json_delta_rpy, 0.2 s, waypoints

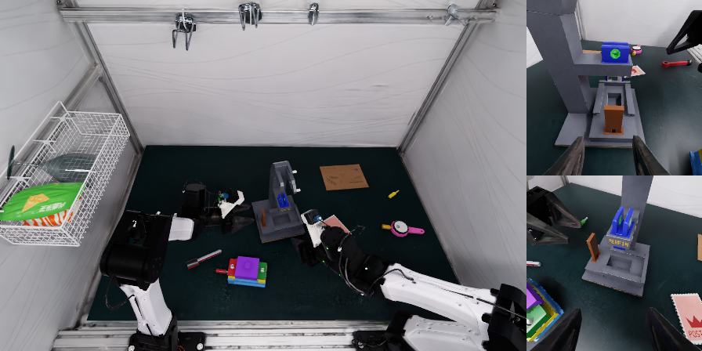R 261 -74 138, 73 44 -53, 51 -86 -1, 65. L 358 94 106, 24 -93 -27, -97 -25 -1, 51. Camera -121 56 877, 64 -1 -77, -1 -100 1

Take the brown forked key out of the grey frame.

{"right": {"position": {"x": 0.1, "y": 0.0, "z": 0.2}, "rotation": {"roll": 0.1, "pitch": 0.1, "yaw": 0.0}}, "left": {"position": {"x": -4.1, "y": 1.1, "z": -2.6}, "rotation": {"roll": -0.9, "pitch": -0.3, "yaw": -1.4}}}
